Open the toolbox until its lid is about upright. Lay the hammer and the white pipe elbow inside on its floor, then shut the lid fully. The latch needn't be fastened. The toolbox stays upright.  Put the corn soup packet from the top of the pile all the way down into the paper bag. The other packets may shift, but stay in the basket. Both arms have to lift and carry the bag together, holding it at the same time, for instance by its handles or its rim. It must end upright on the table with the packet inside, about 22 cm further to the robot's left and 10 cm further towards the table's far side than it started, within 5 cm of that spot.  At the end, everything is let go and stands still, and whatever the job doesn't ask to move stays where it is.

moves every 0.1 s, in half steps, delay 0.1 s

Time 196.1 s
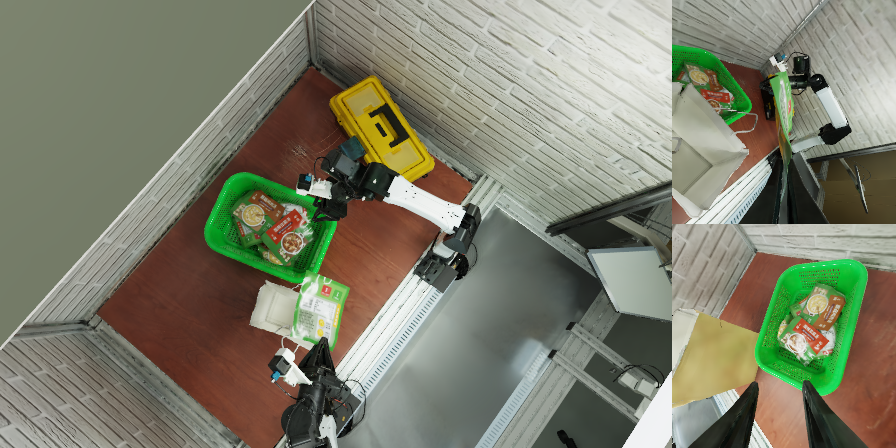C580 R481795310436570470504542591043 L488754230518531594566426512004

R446568581520526490500 L478522463470478503497
R453558571518524491500 L481518468476482503497
R453558573520524492500 L485520474481486500497
R450560574520524492500 L489520482485490499497
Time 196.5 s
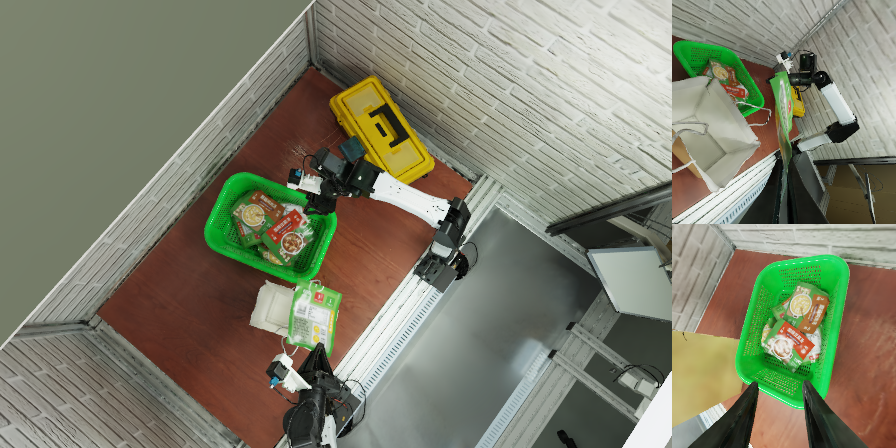C580 R474804317437575478513537592043 L486755226510540591565428524004

R444568580520526492500 L494514487489494501497
R453556571519522494500 L494506492493494502497
R453550573521524494500 L496502492
R450544576522524497500 L496500492
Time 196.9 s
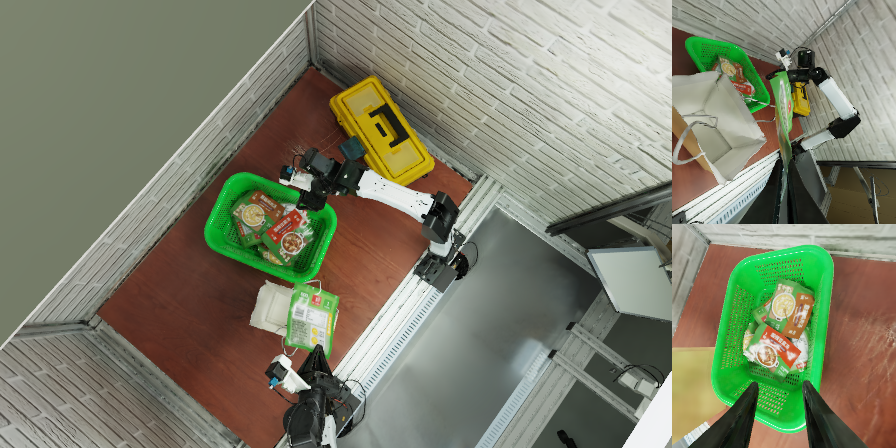C580 R468815323441580486522533592043 L485757225508544589564429529004

R445550579522524497500 L496500492
R452548575520524496500 L497500495
R459544567520522498500
R462532559519518500500
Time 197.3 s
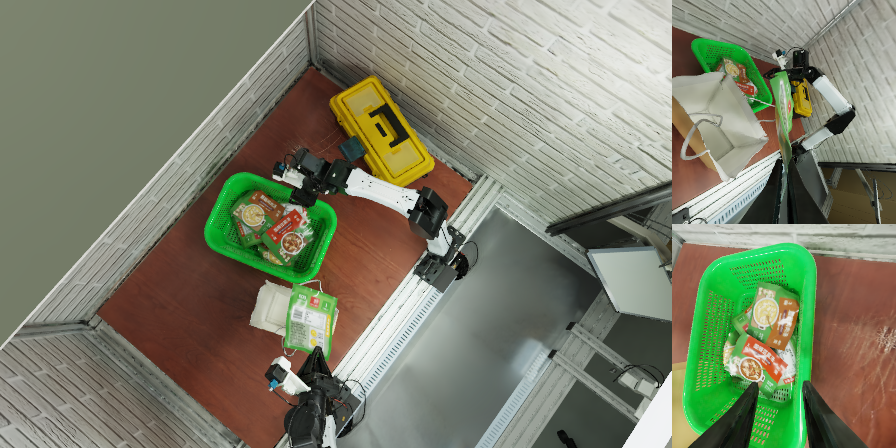C580 R463823329443582492528528592043 L485757224506545589564430531004

R463524555518516502500
R467522550516516501500
R472520548515514501500
R475516544515514501500
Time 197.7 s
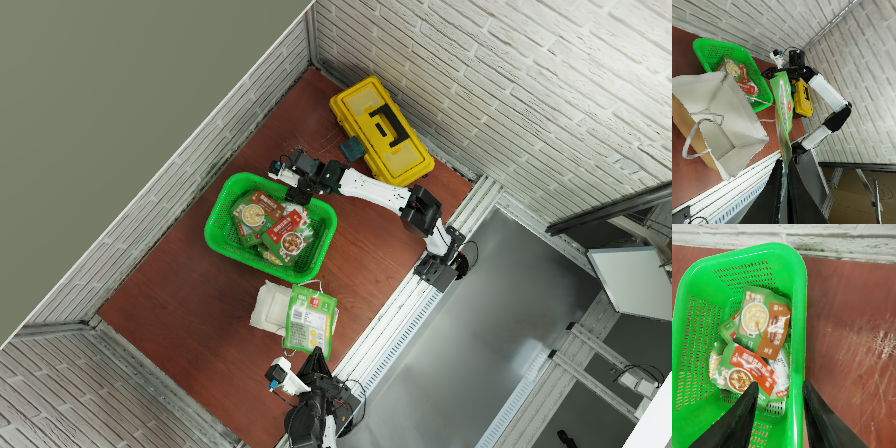C580 R460828332443582497531525591043 L485757224506545589564430531004

R475514544515512501500
R477516543513512500500
R478516541513512500500
R480516542513512500500
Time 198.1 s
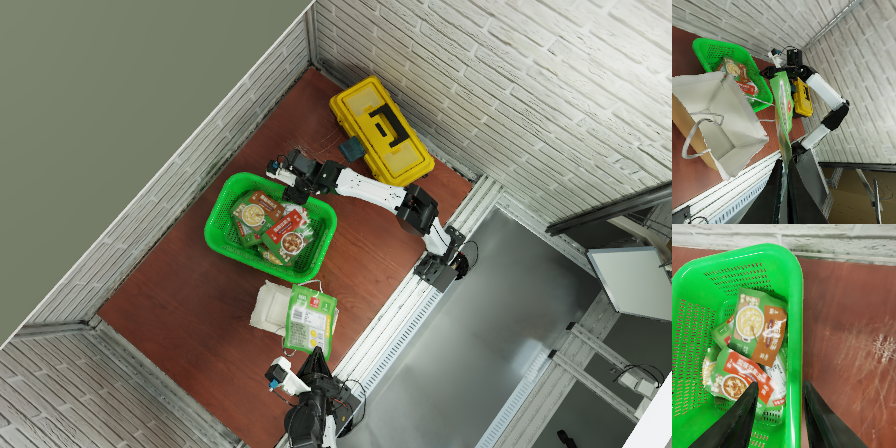C580 R458830333444583499533524591043 L485757224506546589564430531004

R483512539513512500500
R484506537513510500500
R487504534513510500500
R489502534513510500500
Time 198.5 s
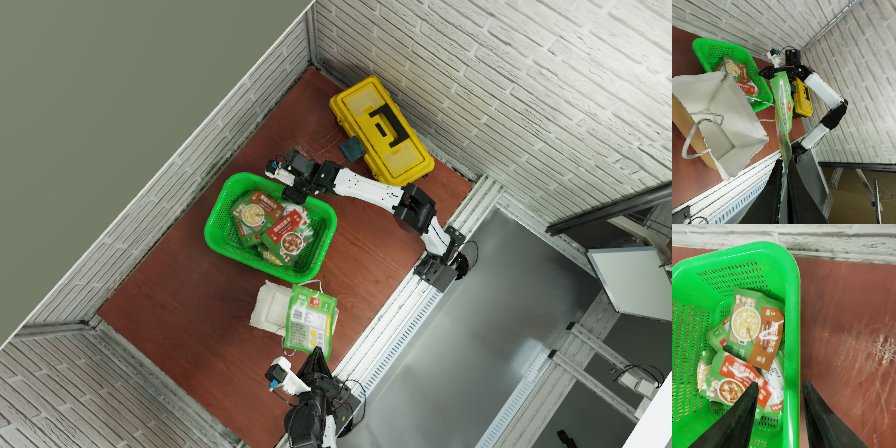C580 R457831334444583500534523591043 L485757224506545589564430531004

R489506532511510499500
R491504533511510499500
R492504529508508501500
R497502522506506500500
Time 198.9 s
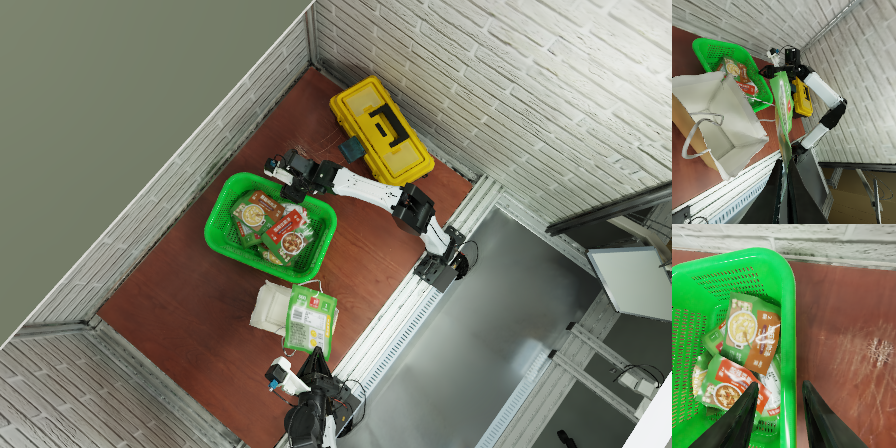C580 R456832336444583504536520591043 L485757224506545589564430531004

R499500515504504501500
R499498510
R501500504
hold
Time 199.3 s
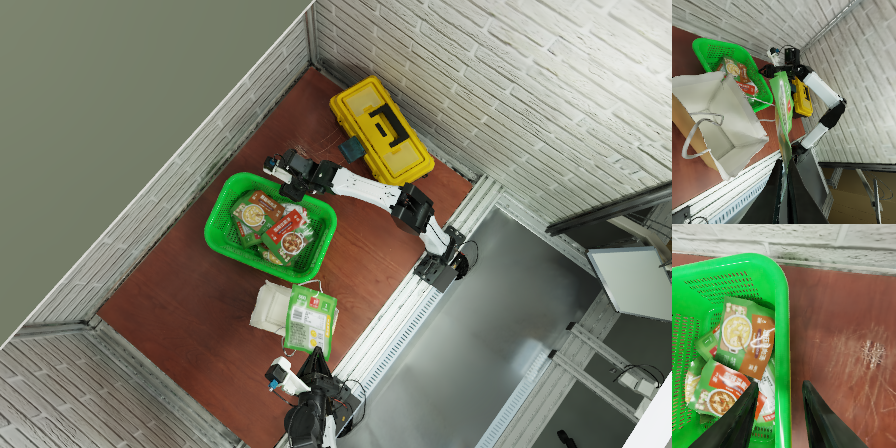C580 R455831338444583506537519591043 L485757224506545589564430531004

hold
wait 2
L493506483489492501497
L486512466479482501497
L475524467466474499497
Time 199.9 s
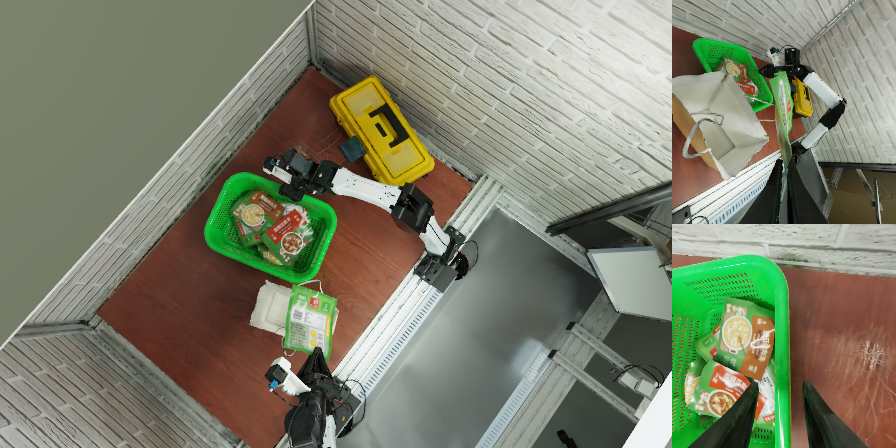C580 R455831338444582506537518591043 L485756224506546589564430532004

L465540474456466498497
L454558491450460498497
L452568505448460500497
L463576509454468506497
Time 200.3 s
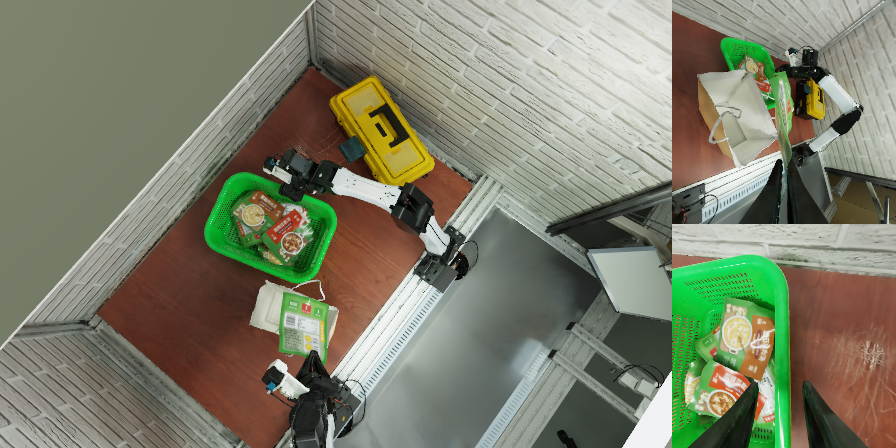C580 R455831338444582506537518591043 L481759224495562579558438553004

L475576504462476513497
L487572502467484517497
L487568502468486519497
L485564508468486521497
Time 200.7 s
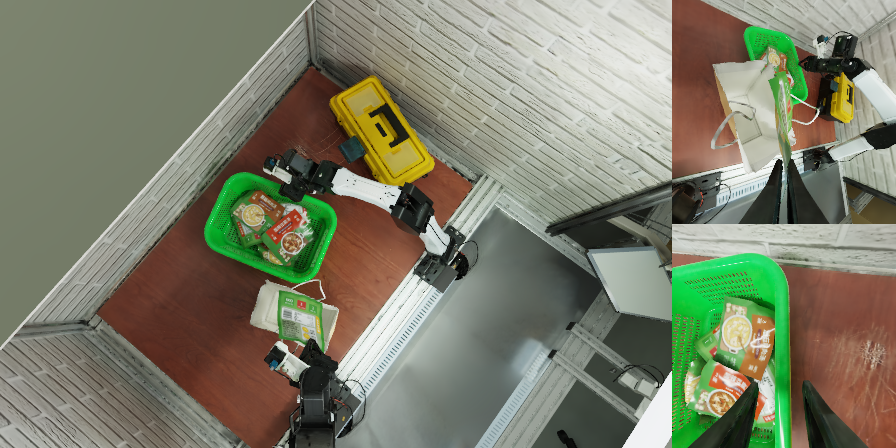C580 R455832337444583506537519591043 L481767228488572568558449564004

L485568512468486521497
L484572511468486521497
L481570506468486521497
L479566508470484520497
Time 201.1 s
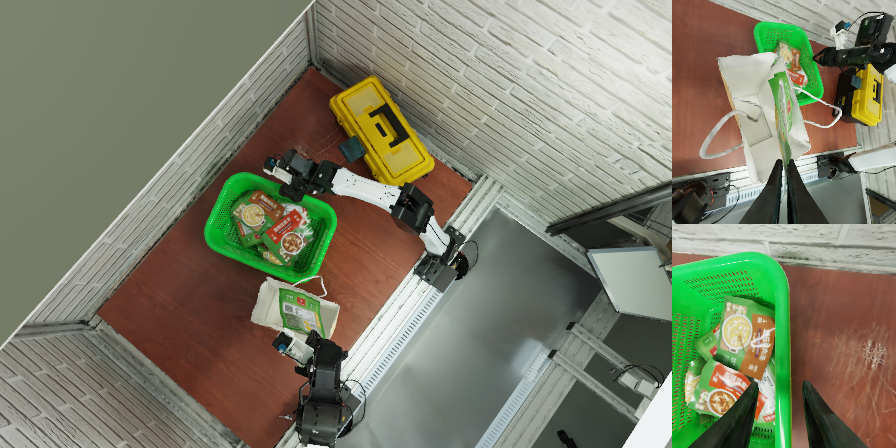C580 R455832337444583506537519591043 L481776232480579558560463571004

L479566508471484518497
L479568506470482515497
L479568506471482511497
L480566504470482507497
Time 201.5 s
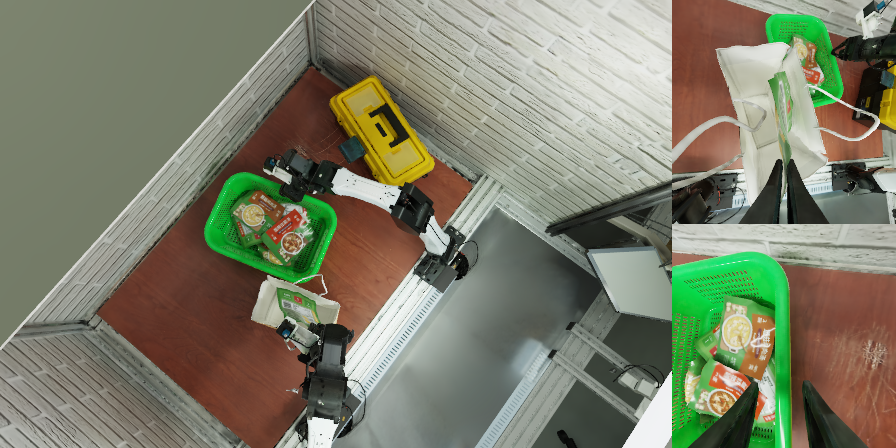C580 R455832337444583506537519591043 L480784236473584547558475578004

L480568502469482505497
L480566502468482500497
L482566498468482496497
L485566493467484491497
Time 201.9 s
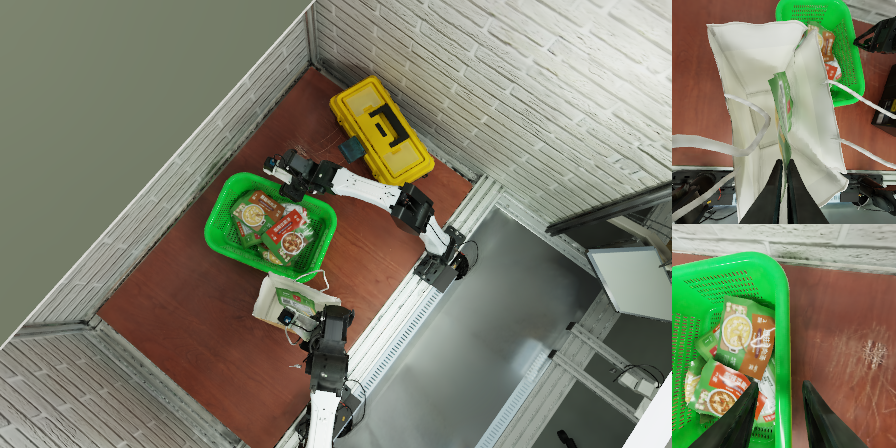C580 R455832337444583506537519591043 L479794240470589534552485584004

L491564489468486487497
L495564484470488484497
L496566482471490480497
L499566479472490476497
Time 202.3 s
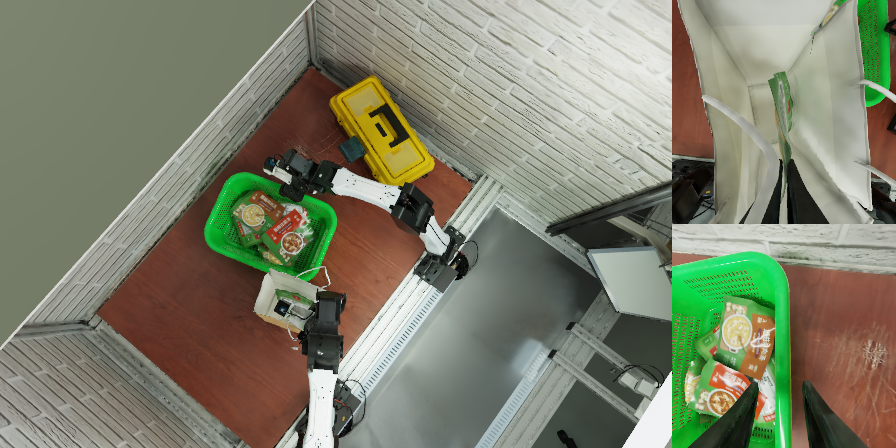C580 R455832337444583506537519591043 L478801242476594524546490588004

L501566479473492474497
L505566478475494473497
L508566477478496472497
L508568475478498472497
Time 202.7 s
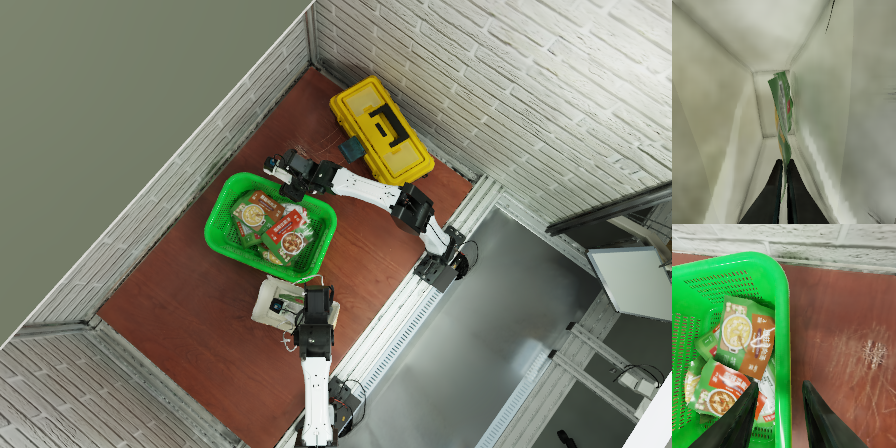C580 R455832337444583506537519591043 L478808242485597517541490591004

L508564475480498472497
L508550477482500479497
L508552475481498481497
L506560470478496482497
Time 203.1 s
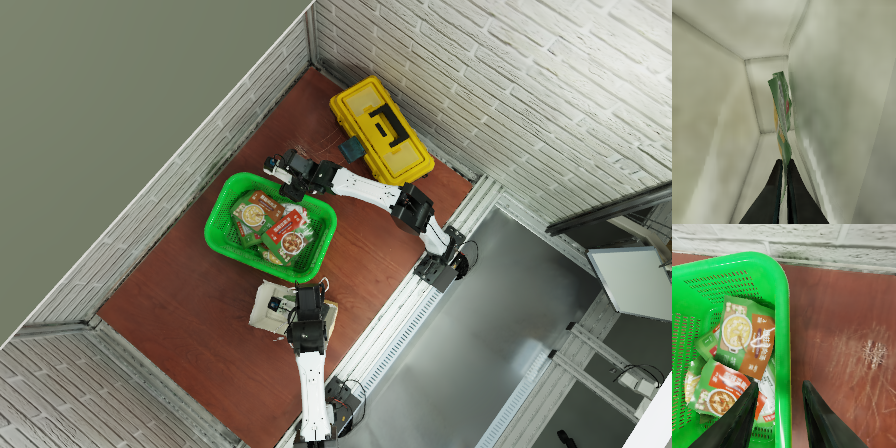C580 R455832337444583506537519591043 L478812243494598516540487591004

L506566470477496480497
L506568470475494481497
L508574471471494480497
L508580471471494480497
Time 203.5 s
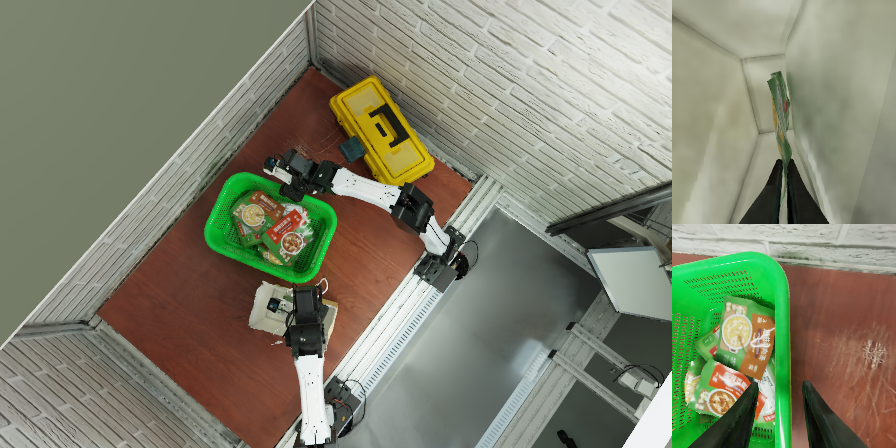C580 R455832337444583506537519591043 L478812243496598519540484590004

L508586469469494479497
L508592469469494479497
L509592472467494479497
L511588472468494481497
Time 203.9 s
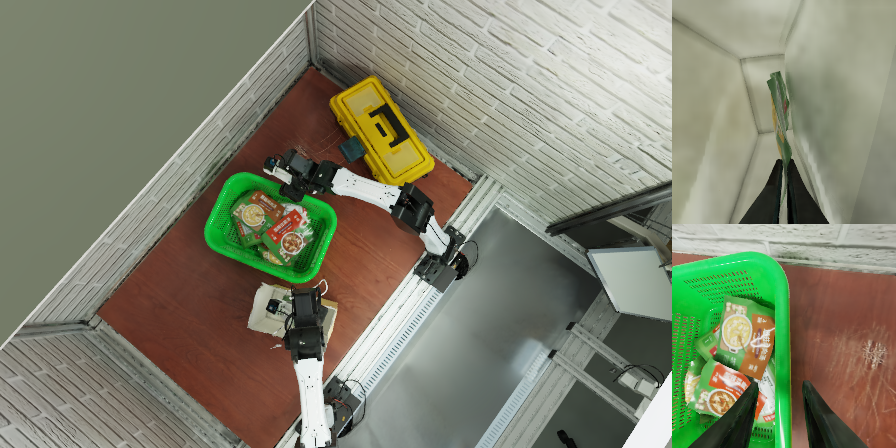C580 R455832337444583506537519591043 L478812242497598521540482590004

L511586474468494481497
L511586474468494481537
L511586474466494480537
L504582457461494485524
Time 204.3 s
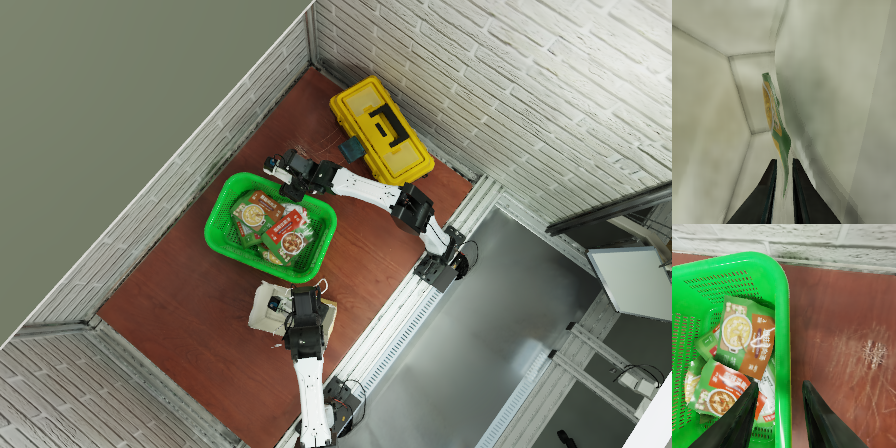C580 R455832337444583506537519591043 L479814247500597525542477588035

L502582442454490485500
L503580440456488486500
L503580440456488486500
L503580440456486486500
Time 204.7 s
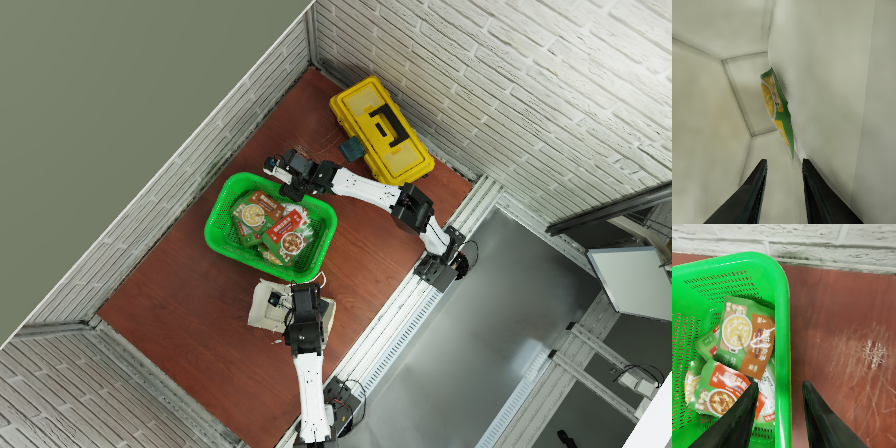C580 R455832337444583506537519591043 L479814247500597525543477587035

L503580440456486486500
L502580437456486486500
L504580438454486485500
L504580438454486485500
L504578438454486485500
L504578438454486485500
L504578438454486485500
L504578438454486485500
L504578438454486485500
L504578438454486485500
L504578438454486485500
L504578438454486485500
L500500500500500500500
hold
L499504496
L502508494
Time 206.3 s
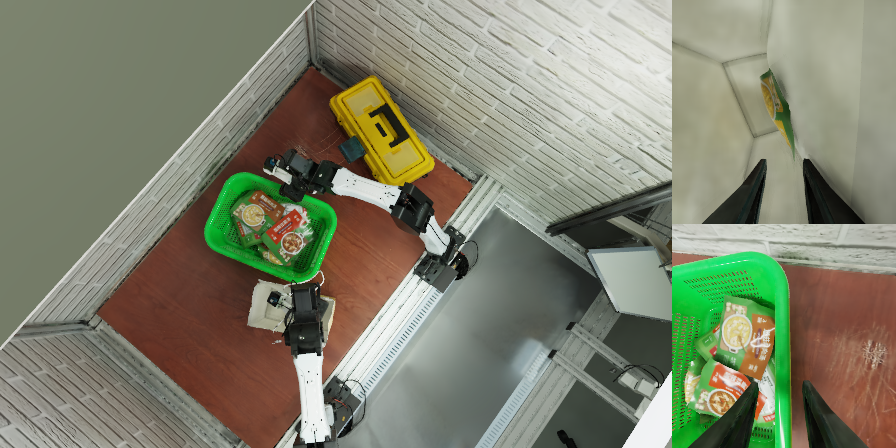C580 R455832337444583506537519591043 L478814248498596526544477587037

L502508488493498496500
L502510486493498496500
L503510484491498497500
L503510484492500497500
L503504484492498499500
L501498485492496504500
L500488487491492510491
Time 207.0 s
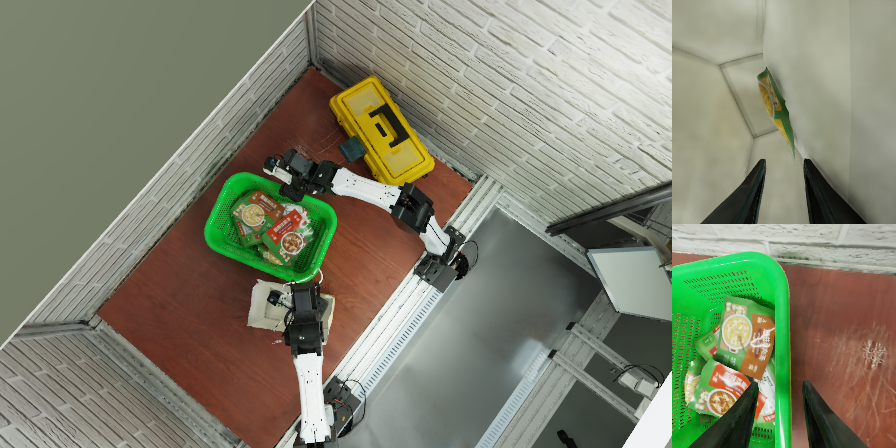C580 R455832337444583506537519591043 L478813249499596527543476587038

L498480487489488515491
L494474487485484520488
L487474483483480526493
L480476477480478529493
